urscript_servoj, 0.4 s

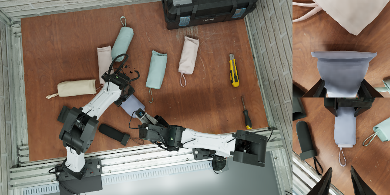R joints 71 81 44 -27 16 29, 145 -26 78, 38 30 -87, 62 -79 -1, 45. L joints -38 119 81 -53 0 -74, 295 73 19, -1 0 -100, 59 -81 -1, 54. Camera 67 4 1193, 17 -3 -98, -15 -99 1
servoj([1.2385, 1.4147, 0.7624, -0.4734, 0.2757, 0.5064]) # right
rq_move(133) # right
servoj([-0.6612, 2.0779, 1.4185, -0.9211, -0.0015, -1.2912]) # left
rq_move(110) # left

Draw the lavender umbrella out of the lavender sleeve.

servoj([1.2511, 1.4393, 0.7759, -0.4447, 0.3194, 0.5300]) # right
servoj([-0.6420, 2.0921, 1.4386, -0.9244, -0.0067, -1.2629]) # left
rq_move(136) # left
